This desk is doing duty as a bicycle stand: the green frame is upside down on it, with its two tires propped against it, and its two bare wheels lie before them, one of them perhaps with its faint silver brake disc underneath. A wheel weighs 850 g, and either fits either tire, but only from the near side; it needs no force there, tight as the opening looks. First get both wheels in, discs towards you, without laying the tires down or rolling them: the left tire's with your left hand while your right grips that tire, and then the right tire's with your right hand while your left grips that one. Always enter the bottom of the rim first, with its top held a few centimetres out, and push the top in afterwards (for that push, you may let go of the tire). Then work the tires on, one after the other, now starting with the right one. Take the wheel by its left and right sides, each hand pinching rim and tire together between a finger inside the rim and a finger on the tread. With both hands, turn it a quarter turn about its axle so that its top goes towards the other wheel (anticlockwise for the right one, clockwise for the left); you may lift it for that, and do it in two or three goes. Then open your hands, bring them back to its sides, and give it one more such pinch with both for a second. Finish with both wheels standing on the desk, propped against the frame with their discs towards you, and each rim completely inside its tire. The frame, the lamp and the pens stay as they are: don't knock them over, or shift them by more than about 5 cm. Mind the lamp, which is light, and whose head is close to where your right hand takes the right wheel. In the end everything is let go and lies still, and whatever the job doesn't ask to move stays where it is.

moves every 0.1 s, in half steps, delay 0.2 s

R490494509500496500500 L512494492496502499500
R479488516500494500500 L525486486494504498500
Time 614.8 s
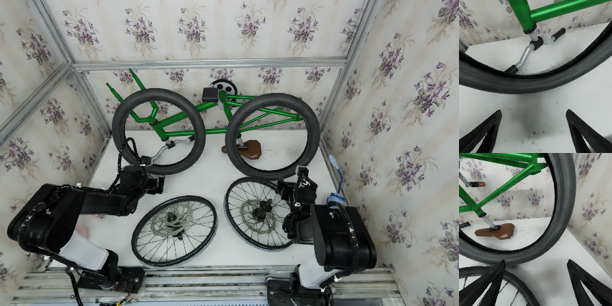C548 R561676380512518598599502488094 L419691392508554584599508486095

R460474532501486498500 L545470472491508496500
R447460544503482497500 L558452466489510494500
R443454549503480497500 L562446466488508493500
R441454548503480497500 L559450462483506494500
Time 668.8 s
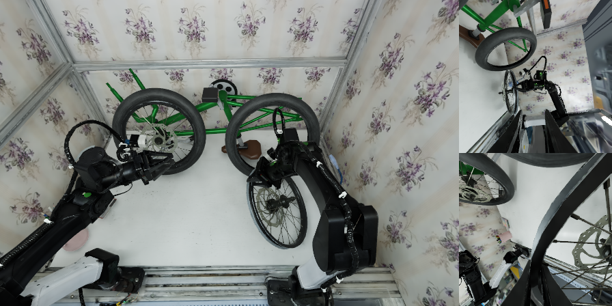C548 R519657362431570517566571475015 L458624359591501541509402481034

R555396480523506547490
R533384487519502548490
R517368496517500547490
R497368501516498542490
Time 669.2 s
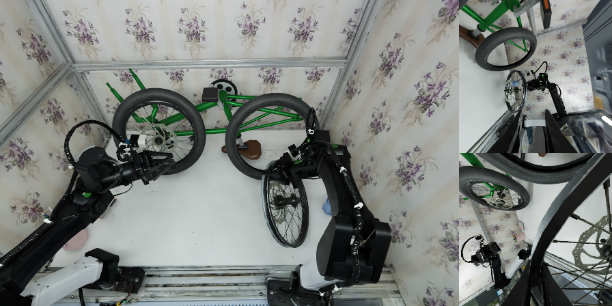C548 R531648362421555528550583475015 L458624359591501541509402481034

R486366503519498541490
R483384500525496531490
R485400499525496524490
R490414498525498520490
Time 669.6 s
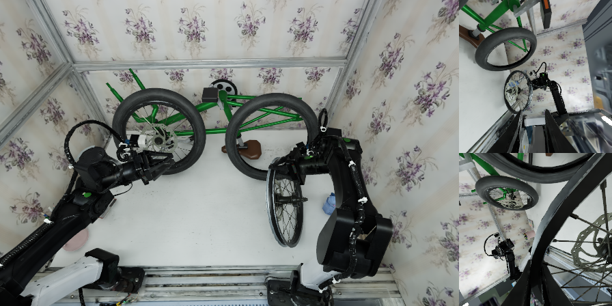C548 R531640362416547527539587471014 L458624359591501541509402481034

R490422498523498517490
R490422498523498517490
R490422498523498517490
R492426499523498517490
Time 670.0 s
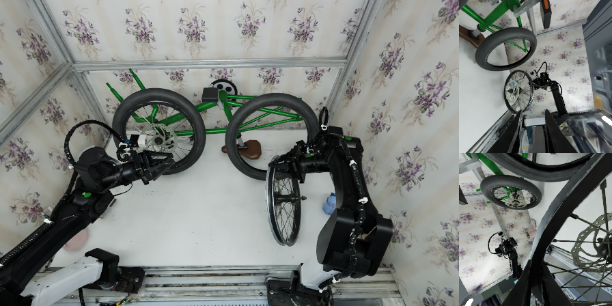C548 R531639362415546527538588471014 L458624359591501541509402481034

R493438497520498516490
R492454493517498513490
R492468493512498509490
R493478495509498505490
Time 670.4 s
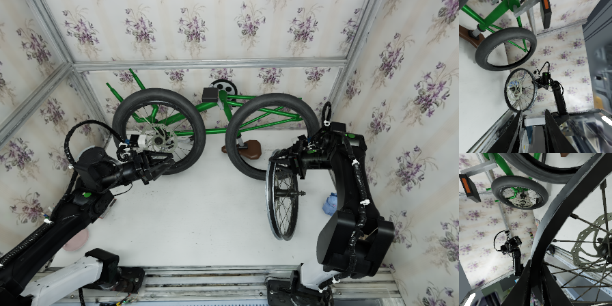C548 R531632363413540530534591477014 L458624359591501541509402481034

R498490499
R499498504
R500500504
R500502504
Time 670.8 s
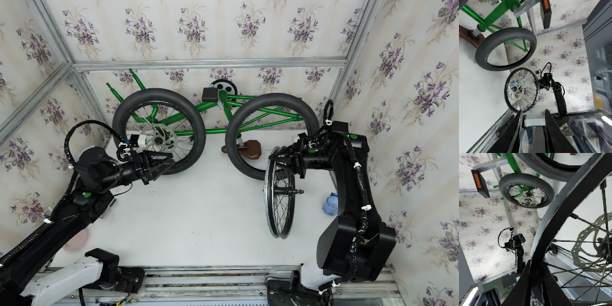C548 R530630362412536530531593480014 L458624359591501541509402481034

R500502504
R500502504
hold
hold
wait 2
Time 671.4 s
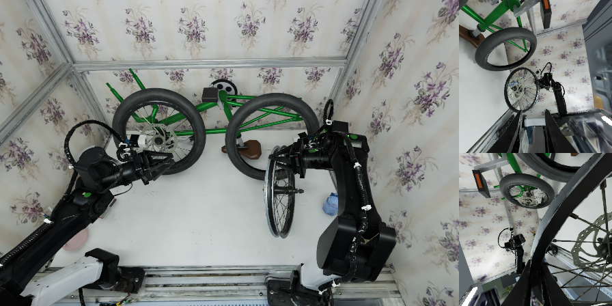C548 R530629362412536531531593481014 L458624359591501541509402481034

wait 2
R498492495502502501490
R495482490506504502490
R489456477516510504490
R484434462526516505490
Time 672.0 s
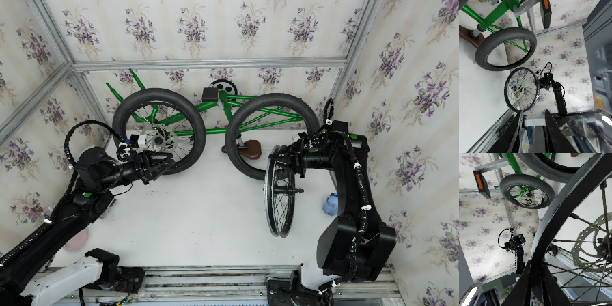C548 R530629363412536532531593481015 L458624359591501541509402481034

R484440464523514507490
R482436468524514509490
R480436480526516510490
R486452493525514507490
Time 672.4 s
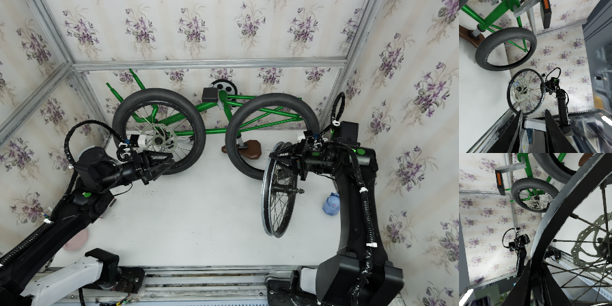C548 R528618355414530542528595489015 L458624359591501541509402481034

R484448498528514506490 L508500496500504500500
R483448506529516507490 L517500494500510500500
R476462519524514509490 L541500488500524500500
R474474529521514512490 L559496479500538500500
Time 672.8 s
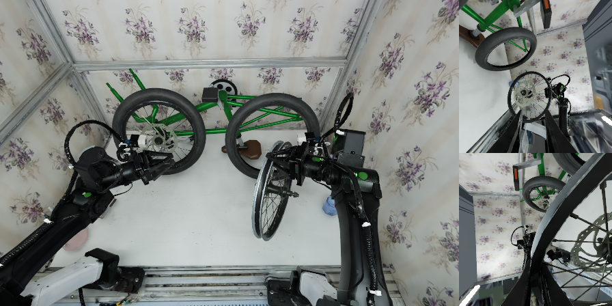C548 R523612349414521547520598493014 L458624359591501541509402482034

R472494547511510515490 L574490472503548499500
R472510562506508517490 L577486467506552496500
R469522572501504520490 L578484463508554495500
R467530577498502523490 L577484460508556495500
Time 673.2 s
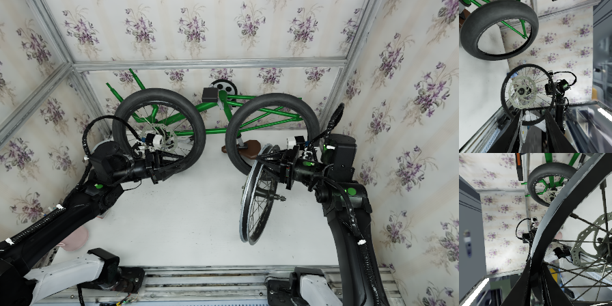C548 R515613347410514542510599489014 L469626357598503521507402484034

R465530577498500523490 L574482462508554495500
R468522567500500523490 L567482463508550495500
R476504553507502520490 L551486468508540495500
R485488541513506516490 L538490472506534496500
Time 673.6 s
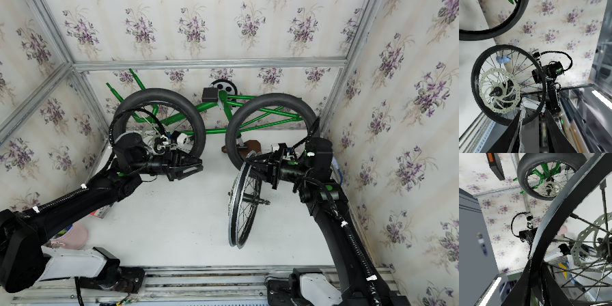C548 R509624355406510533501597474015 L482625353600502494501402482034

R494478534517510513490 L530492477506530496500
R496480533515512510490 L529492481505526498500
R499488532512514507490 L525496484503522497500
R500496534509514505490 L521496484503518499500
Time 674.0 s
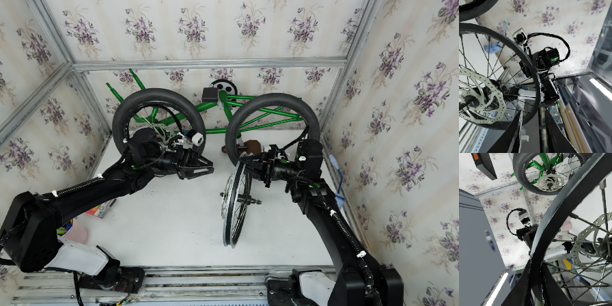C548 R506624356404504529496597474014 L489624350598501479497402481034

R502498535509516505490 L516498487503514499500
R504498536509518505490 L515498489503514499500
R504498534509520504490 L516500491503514499500
R505496532509520504490 L518504492500514500500
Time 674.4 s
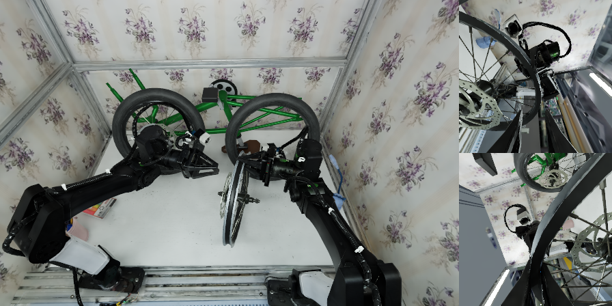C548 R505624356404503526495596474015 L491624348596500472495402481034

R504496534509520504490 L514502492500512500500
R506496534509520504490 L507502494501508498500
R506494534510520502490 L502500494
R508490531510520502490
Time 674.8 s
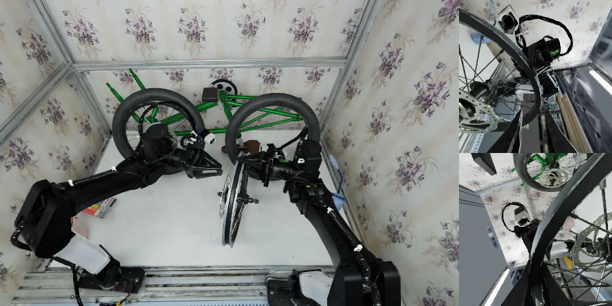C548 R505625356403502526495596473014 L494624348594500467494402481034

R509488527510518502490 L501504498
R507488520510514502490 L503504499
R505492515506510500490 L503506499
R503494510504506500490 L503504499
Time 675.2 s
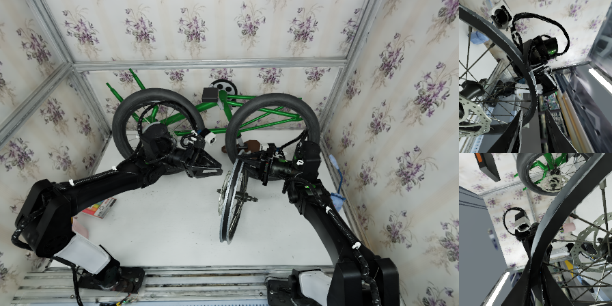C548 R505625359405501531493597476014 L493623347594500466493402481034

R502498505
hold
hold
hold
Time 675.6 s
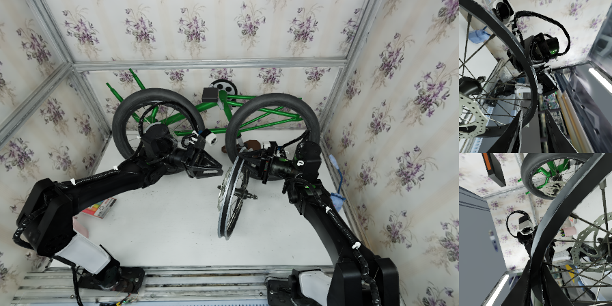C548 R506624360406500534492597477014 L494624347594500465492402481034

L510502495499498502500
L521500491
L530500488499496502500
L535498492500494500500
L525498501502492501500
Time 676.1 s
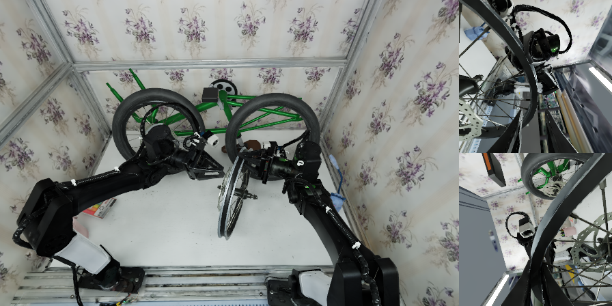C548 R506624360406500534492597478014 L496624344593500463493402482034

L516498508502492501500
L506496513502492501500
L504494512503492499500
L502496511503494499500
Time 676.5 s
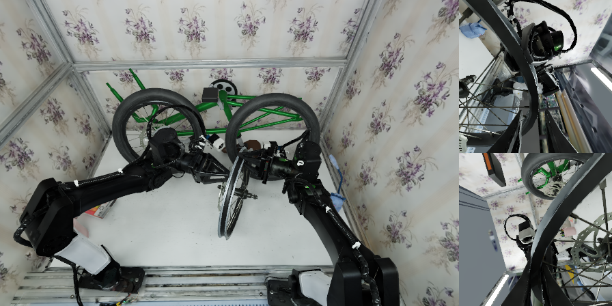C548 R506624360406500534492597478014 L499624343593500464493402482034

L501496509
L507496505
L513498500
L520498497
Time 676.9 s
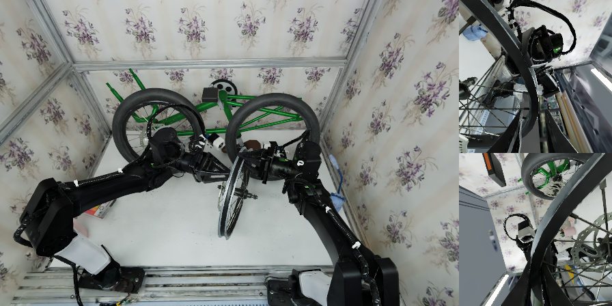C548 R506624360406500534492597478015 L500624344594500465493402481034

L524502494
L524502494
L521502495
L517502494
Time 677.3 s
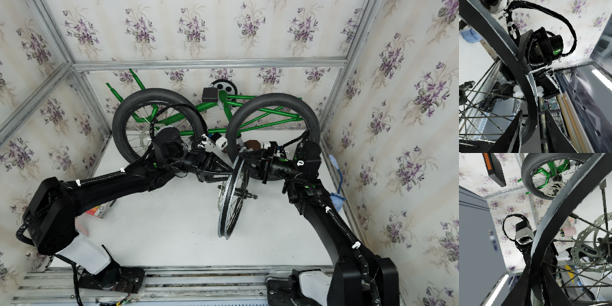C548 R505624360406500534492597478015 L503624343594500466493402481034

L518502492
L519504490
L514504490
L509506493
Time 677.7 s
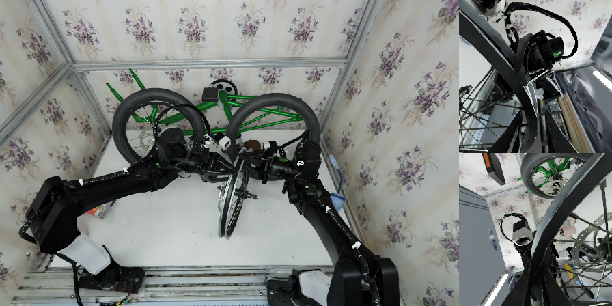C548 R505624360406500533493597478015 L505623343595500468493402480034

L505506493
L504506491
L504506491
L504506491
L504506491
R501496503 L503506493
R501496503 L503506493
R501496503 L503504493
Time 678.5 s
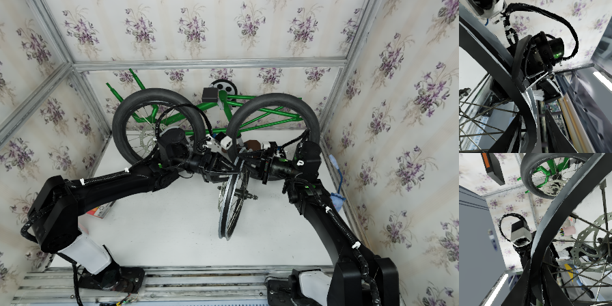C548 R505625360406501533493597478015 L506623343595500468493402480034

R499496502 L503504493
R499496502 L502504494
R501496503 L502504494
R501496503 L502504494
R501496503 L502504494
R499496502 L502504494
R499496502 L502504494
R499496502 L502504494
R501496503 L502506494
L502504494497502501486
L502506494497502501486
L502502494499502502492
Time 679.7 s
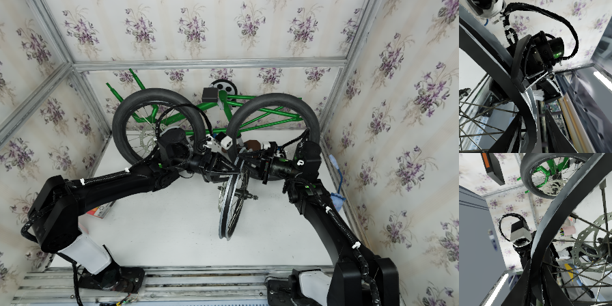C548 R506624360406500533493597478015 L506624343595500468494402480025

R501504503 L500500494
R501504503 L500500494
R501504503 L500500494
R499504502 L500500494500502500491
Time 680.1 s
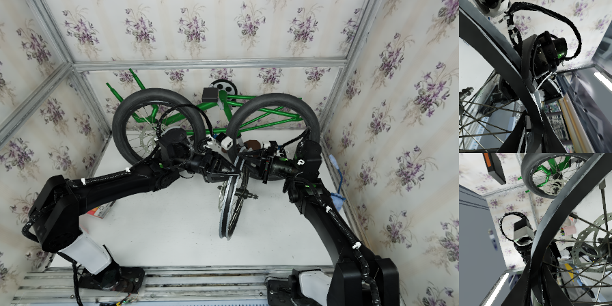C548 R506624360406500533493597478015 L506624343595501468494402480021

R499504502 L500500494498502499491
L498498493500502500495
L497500497
L497502497
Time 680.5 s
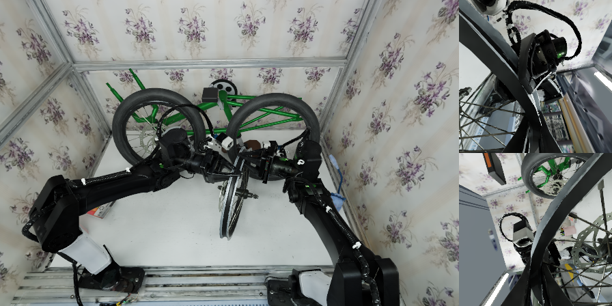C548 R506624360406500533493597478015 L507624343595501468494402480014

L497502497
L497502497498502499487
L497502497498502499487
L498502495500502500488
L497502497
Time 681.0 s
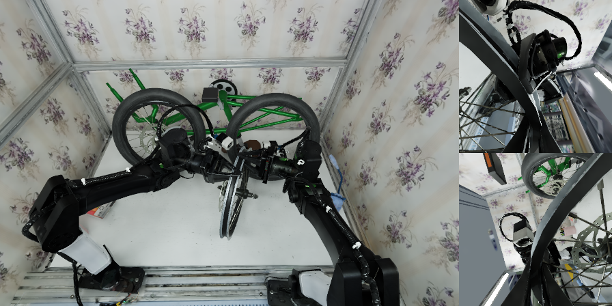C548 R506624360406500533493597478015 L507624343595501468494402480014

L497502497
R499512502500502500534 L497502497
R499520502500502500534 L497502497
R500522500498500499525 L497500497
R500528496 L495482496504502495490
R498526493 L495480496505502493490
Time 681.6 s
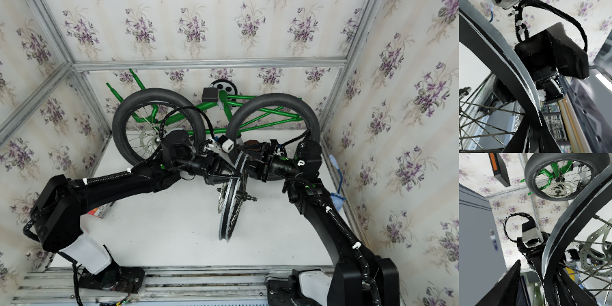C548 R506623361407499535491597479048 L507626343595502468497402483014

R498526493 L495482496504502495490
R498526493 L495482496504502495490
R500526494 L495482496504502495490
R500526496495496496500 L495482496504502495490
